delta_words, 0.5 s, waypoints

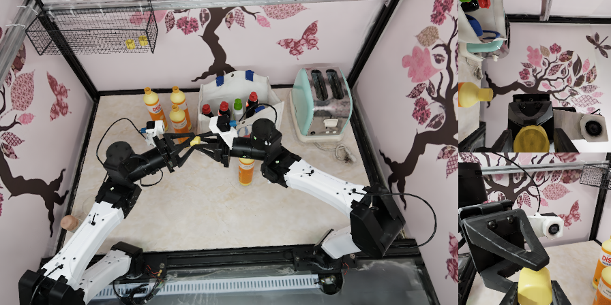R -93 636 398, -99 2 16, 16 2 99, 27. L -113 631 398, 86 0 51, 0 -100 1, 35. Camera 962, -2 87 50, 100 2 0

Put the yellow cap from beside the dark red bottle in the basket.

R up 1 tipaway 0 open 20 L down 1 tipaway 0 close 35
